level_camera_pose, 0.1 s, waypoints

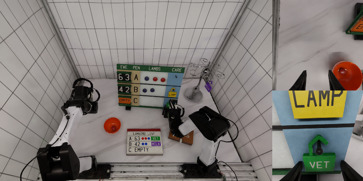R 243 818 538, 11 32 94, 99 0 -11, 71. L -272 709 458, 1 87 50, 100 0 -1, 39. Camera 885, 0 76 65, 100 1 0
R561704384511532594599500489071 L432677364501587550600500499039

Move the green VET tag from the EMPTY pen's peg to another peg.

R560704385509532594600499491071 L432677365500587549600500499038
